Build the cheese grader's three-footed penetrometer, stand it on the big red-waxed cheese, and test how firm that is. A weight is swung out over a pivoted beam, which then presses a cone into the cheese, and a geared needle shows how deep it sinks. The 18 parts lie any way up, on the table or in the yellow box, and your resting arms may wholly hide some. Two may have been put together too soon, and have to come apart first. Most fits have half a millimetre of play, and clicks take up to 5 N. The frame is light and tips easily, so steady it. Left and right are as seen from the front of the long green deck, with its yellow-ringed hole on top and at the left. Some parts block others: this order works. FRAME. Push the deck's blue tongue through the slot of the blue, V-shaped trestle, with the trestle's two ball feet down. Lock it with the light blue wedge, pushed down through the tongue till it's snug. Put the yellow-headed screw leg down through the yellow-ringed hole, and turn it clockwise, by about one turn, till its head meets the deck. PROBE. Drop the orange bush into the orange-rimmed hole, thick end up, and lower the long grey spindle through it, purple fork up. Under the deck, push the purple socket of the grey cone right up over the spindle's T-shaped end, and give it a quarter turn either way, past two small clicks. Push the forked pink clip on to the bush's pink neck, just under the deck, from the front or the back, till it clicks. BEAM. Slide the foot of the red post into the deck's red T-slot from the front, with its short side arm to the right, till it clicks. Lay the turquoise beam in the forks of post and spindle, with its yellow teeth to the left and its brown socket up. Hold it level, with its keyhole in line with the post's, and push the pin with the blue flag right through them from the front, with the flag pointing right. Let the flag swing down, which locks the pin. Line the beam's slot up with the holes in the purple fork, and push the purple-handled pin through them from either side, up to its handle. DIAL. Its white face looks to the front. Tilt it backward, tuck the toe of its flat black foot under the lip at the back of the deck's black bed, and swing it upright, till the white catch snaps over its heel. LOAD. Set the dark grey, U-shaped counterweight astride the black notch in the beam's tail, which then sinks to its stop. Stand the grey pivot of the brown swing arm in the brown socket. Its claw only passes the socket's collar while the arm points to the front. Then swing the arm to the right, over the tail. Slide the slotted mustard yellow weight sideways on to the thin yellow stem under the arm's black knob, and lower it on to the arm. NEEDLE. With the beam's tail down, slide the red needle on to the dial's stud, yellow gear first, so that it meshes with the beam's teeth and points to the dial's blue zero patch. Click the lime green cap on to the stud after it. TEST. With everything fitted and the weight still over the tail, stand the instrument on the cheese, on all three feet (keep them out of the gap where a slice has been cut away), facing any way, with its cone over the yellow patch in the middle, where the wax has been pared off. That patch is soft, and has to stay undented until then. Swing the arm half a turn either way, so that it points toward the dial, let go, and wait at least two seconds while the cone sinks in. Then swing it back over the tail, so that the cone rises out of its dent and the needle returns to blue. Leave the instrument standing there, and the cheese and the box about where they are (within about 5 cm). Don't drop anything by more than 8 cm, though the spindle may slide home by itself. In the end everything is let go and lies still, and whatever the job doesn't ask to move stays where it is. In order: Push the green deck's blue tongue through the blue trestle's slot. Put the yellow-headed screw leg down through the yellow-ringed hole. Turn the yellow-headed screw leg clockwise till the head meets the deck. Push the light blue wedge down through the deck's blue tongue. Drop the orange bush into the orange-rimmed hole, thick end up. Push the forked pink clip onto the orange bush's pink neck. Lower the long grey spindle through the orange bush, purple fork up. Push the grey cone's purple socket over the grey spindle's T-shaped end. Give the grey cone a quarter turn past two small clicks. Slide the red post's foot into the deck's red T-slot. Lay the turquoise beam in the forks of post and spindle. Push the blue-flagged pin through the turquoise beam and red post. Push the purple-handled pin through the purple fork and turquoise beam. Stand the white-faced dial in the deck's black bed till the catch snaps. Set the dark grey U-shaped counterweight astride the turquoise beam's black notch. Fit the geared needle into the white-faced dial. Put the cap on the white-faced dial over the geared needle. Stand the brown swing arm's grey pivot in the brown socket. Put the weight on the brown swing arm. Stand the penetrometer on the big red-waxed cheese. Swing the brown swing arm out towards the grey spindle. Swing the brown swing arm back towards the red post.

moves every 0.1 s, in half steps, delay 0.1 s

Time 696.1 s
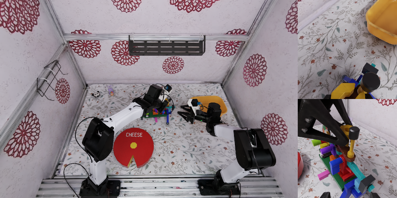C551 R547681377414517548548499588042 L526676388553561559569510428031

hold
L503502497500502498490
L505506495
L510506494
L513506495
L517508496
L517508498
L518508502
L522510503
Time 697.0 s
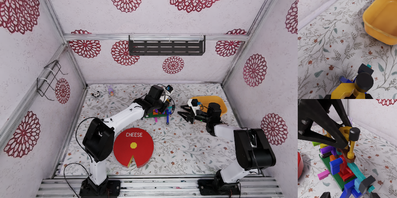C551 R547681377414517548548499588042 L527676387553561559568510428031

L524510503
L528514504
L526516502
L522514501
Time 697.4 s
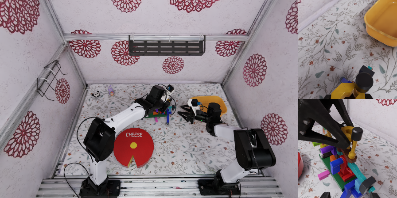C551 R547681377414517548548499588042 L528676387552561560569511429031

L518512500
L518512500
L518512500
L518510500
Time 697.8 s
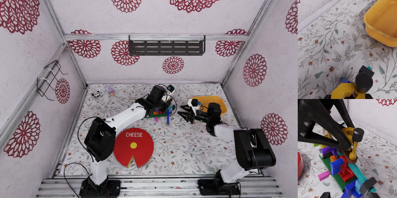C551 R547681377414517548548499588042 L529676387552561560569511429031

L514510501
L505510503
L499506504
L497504503
